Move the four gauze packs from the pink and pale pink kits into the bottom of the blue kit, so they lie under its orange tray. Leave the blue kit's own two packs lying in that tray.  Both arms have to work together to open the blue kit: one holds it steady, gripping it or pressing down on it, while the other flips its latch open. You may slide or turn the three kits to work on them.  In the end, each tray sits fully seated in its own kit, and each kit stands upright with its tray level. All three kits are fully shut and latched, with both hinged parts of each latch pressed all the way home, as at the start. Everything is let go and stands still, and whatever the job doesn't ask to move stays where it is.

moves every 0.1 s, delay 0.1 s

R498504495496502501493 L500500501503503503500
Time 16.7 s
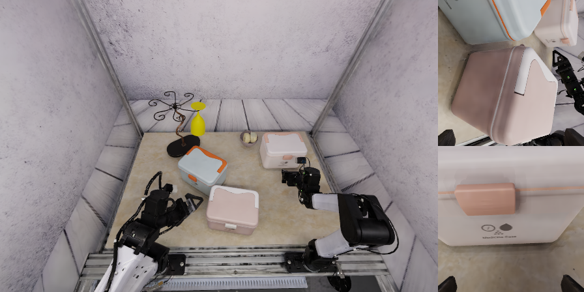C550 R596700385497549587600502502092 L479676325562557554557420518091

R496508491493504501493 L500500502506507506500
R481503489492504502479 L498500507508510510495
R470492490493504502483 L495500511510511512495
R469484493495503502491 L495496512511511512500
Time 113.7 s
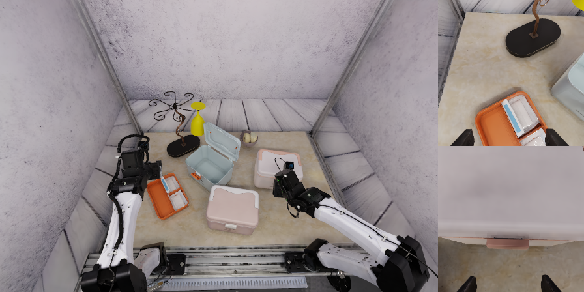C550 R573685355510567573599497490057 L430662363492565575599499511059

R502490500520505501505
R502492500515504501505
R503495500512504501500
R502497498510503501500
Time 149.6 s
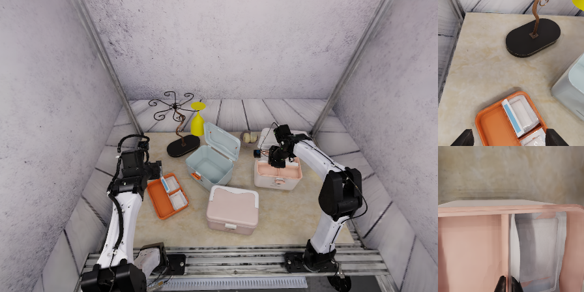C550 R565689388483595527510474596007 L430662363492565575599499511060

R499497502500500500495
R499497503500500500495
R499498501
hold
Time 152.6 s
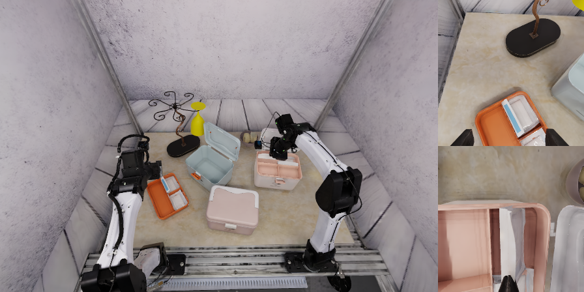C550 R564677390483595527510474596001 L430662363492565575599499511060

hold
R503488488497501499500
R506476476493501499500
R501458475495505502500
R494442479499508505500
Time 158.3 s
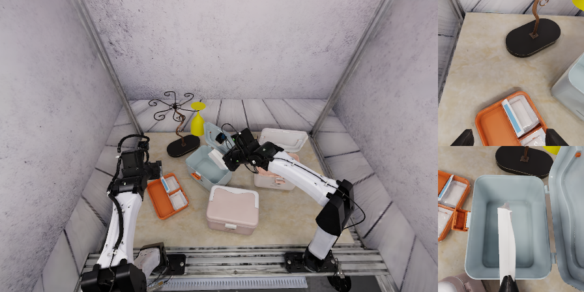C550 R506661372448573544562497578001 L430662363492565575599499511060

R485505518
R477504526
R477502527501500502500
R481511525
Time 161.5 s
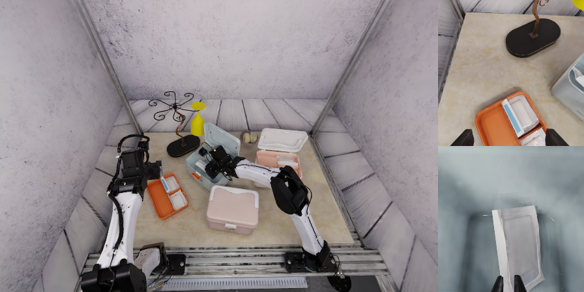C550 R485702387447573544561497579029 L430662363492565575599499511060

R501505500
R501504500
R500502501
hold
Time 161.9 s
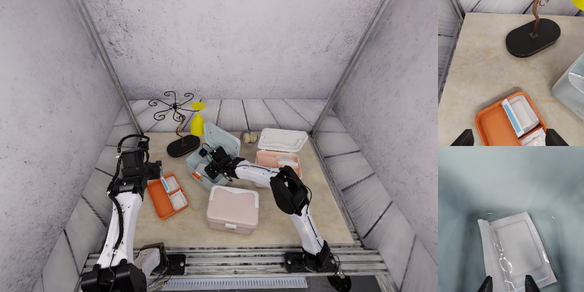C550 R485704387448573544562497579030 L430662363492565575599499511060

hold
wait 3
R503497497498500498500
R506496494496500496500
R506478494496500496500
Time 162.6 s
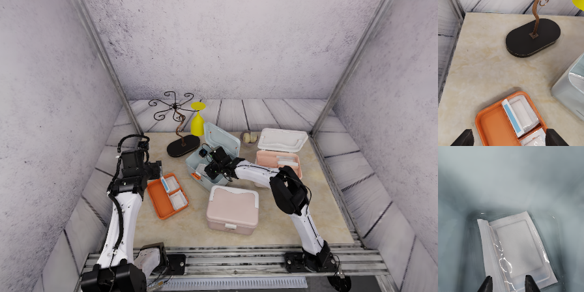C550 R485704387449574543562497579030 L430662363492565575599499511060

R504459495497500497500
R508439494
R515428490
R526420484501499500500
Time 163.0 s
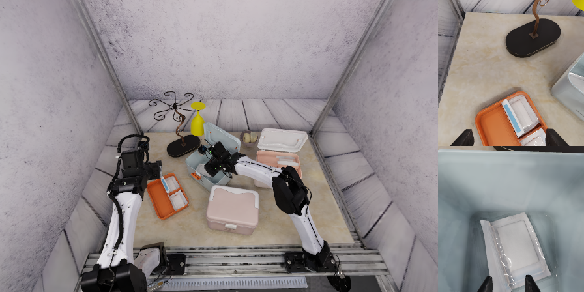C550 R486696387451577541562497579030 L430662363492565575599499511060

R523432486
R527429486503499501500
R538439478505499497506
R550444469507498493506
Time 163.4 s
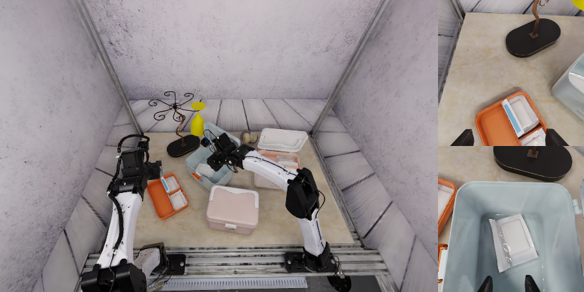C550 R491678383450576543562496579032 L430662363492565575599499511060

R553452464507498491509
R549460465507498490506
R543472468506498490500
R536486474504498490500
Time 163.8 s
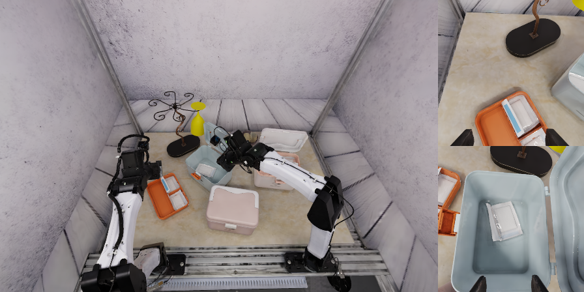C550 R507665373456576548560486578040 L430662363492565575599499511060

R534487471503497490506
R534483468504495491506
R537479463505494490500
R531479469504495493500
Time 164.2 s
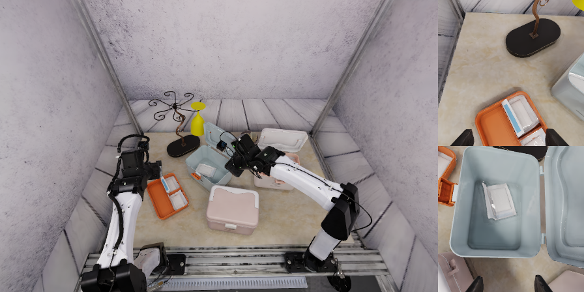C550 R515663366460578549557479580046 L430662363492565575599499511060

R536482476504494492500
R542490481502492491500
R543495483501492491500
R546498493500492492500
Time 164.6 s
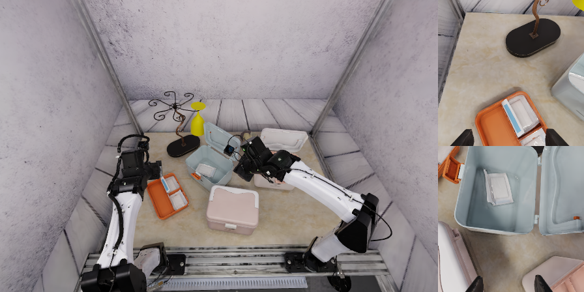C550 R525660362463578550551472581046 L430662363492565575599499511060

R544500500499491493500
R545505504497490493500
R534505500497491494500
R532505498496489494500
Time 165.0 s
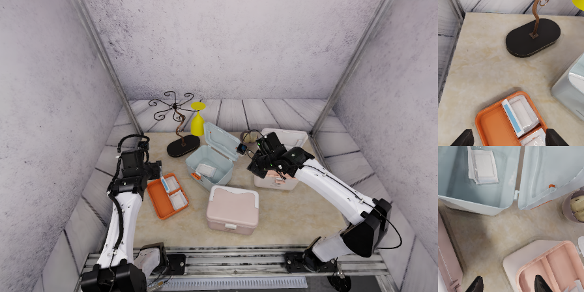C550 R539662367468581549548469582046 L430662363492565575599499511060

R533506499496488494500
R538508502495488494500
R531507501496490495500
R528509501495488494500
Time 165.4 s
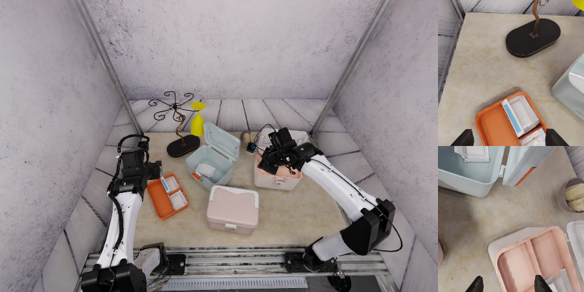C550 R550664372471584546542468585046 L430662363492565575599499511060

R528510502495487494500
R534511505494487494500
R528505503496489495500
R526504503496488495500
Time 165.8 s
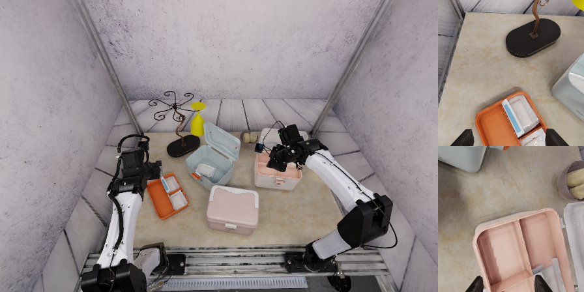C550 R561669377475588541534469589046 L430662363492565575599499511060

R527504503496488495500
R532506506495488495500
R528506503495490496500
R527506502495489496500
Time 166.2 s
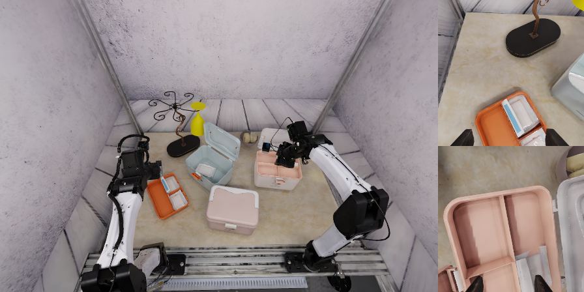C550 R572672382479590537526468591046 L430662363492565575599499511060

R525505501495489497500
R525504502495489497500
R524504501495490497500
R516502497495491498500
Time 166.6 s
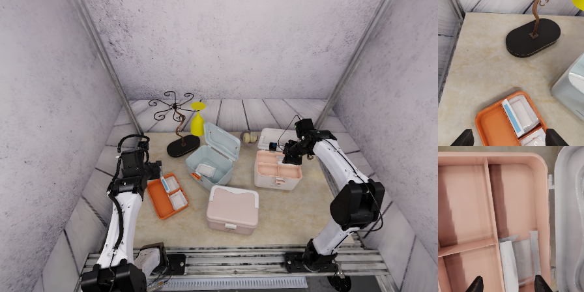C550 R581675386482592534518469593046 L430662363492565575599499511060

R511500495496492499500
R509499494496494500500
R508499495496495501500
R507499495496496501500
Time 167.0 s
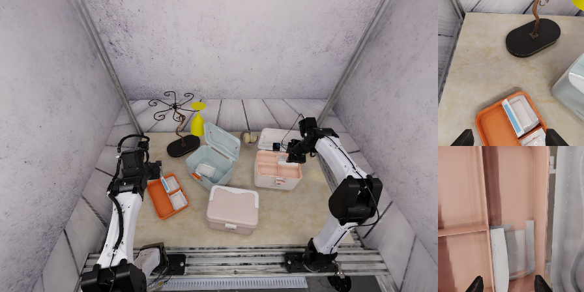C550 R585676389484593532513470594046 L430662363492565575599499511060

R506499494496496501500
R506499493496496501500
R506499493496497501500
R505499493496497501500
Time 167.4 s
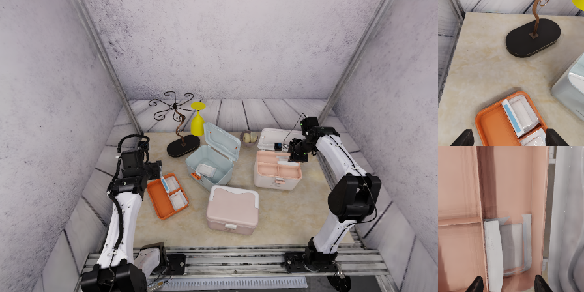C550 R588677390484594531511470595046 L430662363492565575599499511060

R503498492496497502500
R501497491496498502500
R499496490496498502500
R498497490497498502500
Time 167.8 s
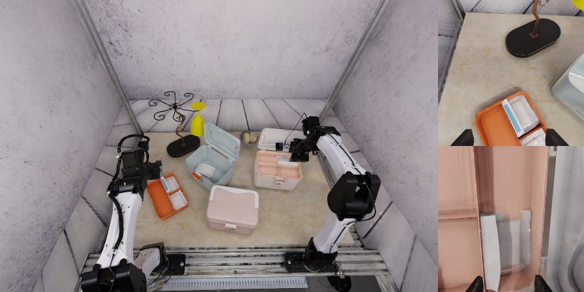C550 R589678390485594531511471595046 L430662363492565575599499511060

R498497490497498502500
R498497490497498502500
R498497491497499503500
R498496494498499502500
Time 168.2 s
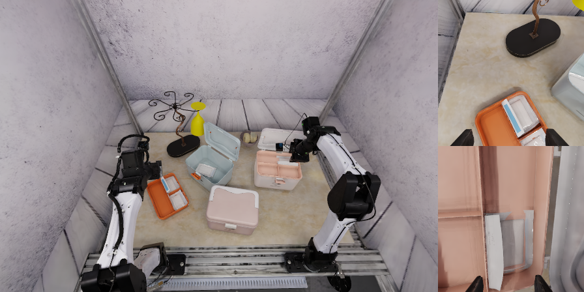C550 R589678389484595528510473596046 L430662363492565575599499511060

R499496497
R499497498
hold
hold
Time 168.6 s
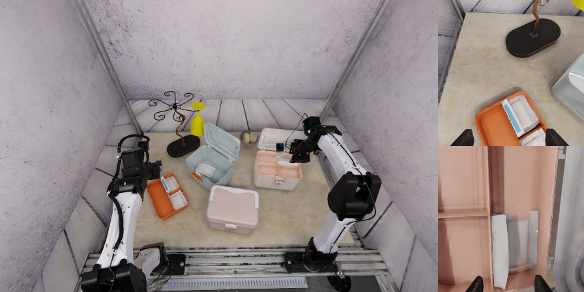C550 R588677388482595527509474596046 L430662363492565575599499511060

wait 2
R501501503502500500500
R501503506503500500500
R503514507503499500500
R504525508
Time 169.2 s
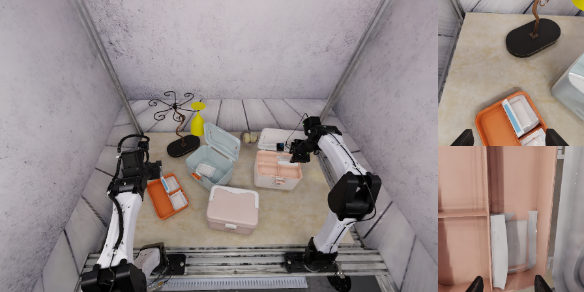C550 R589679388482594528509474596046 L430662363492565575599499511060

R504531506
R504530507
R502525507
R501522507503500500500
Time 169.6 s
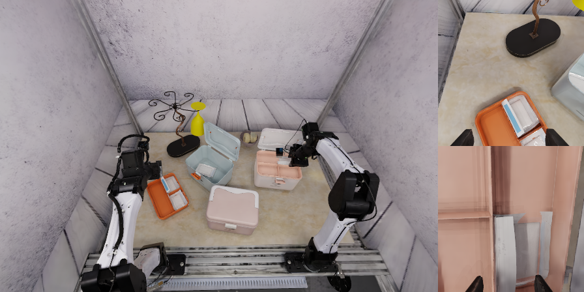C550 R590687388482595527509475596046 L430662363492565575599499511060

R500517505502500500500
R500515503501500500500
R500512502
R500509502
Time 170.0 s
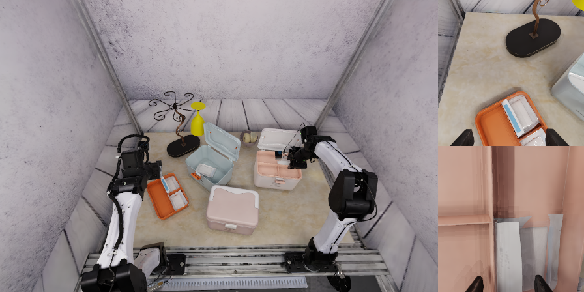C550 R590691388482594527509474596046 L430662363492565575599499511060

R500507501500500500495
R500506499499500500495
R499505495499500500494
R499504492499500500494
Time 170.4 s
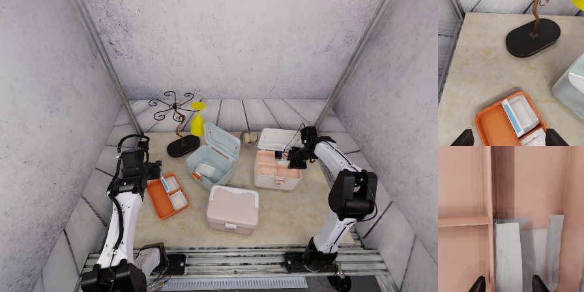C550 R590691388482594527509474596039 L430662363492565575599499511060

R499502490499500500494
R498498490500500500494
R499496492500500500494
R499495495501500500494
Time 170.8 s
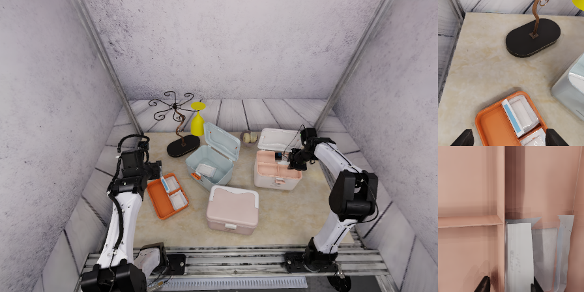C550 R590692386482595527509474596032 L430662363492565575599499511060

R499496496501500500494
R499497496500500500494
R499498496500500500494
R499499496500500500494
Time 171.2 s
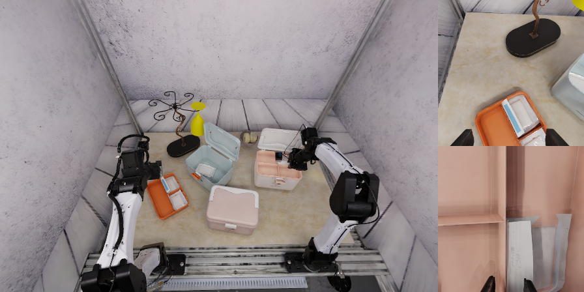C550 R590691386482594527509474596023 L430662363492565575599499511060

R499498496500500500494
R499498495499500500494
R499498495499500500494
R499498495498500500494
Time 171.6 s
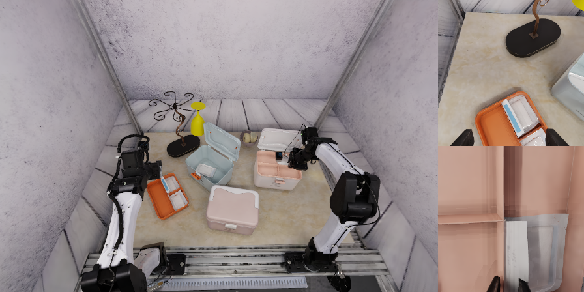C550 R590690386482594528509473596015 L430662363492565575599499511060

R499498497498500500495
R499496499
R499494502
R500493504
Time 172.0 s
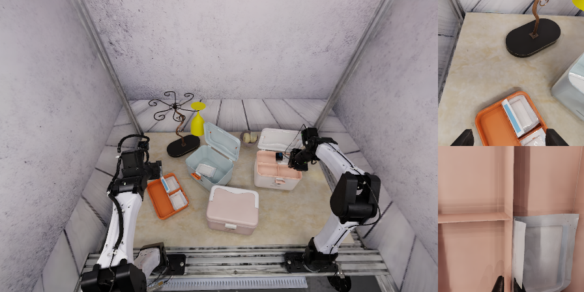C550 R590690385482595526509475597010 L430662363492565575599499511060

R500494505
R500496505
R500497505
R500497505
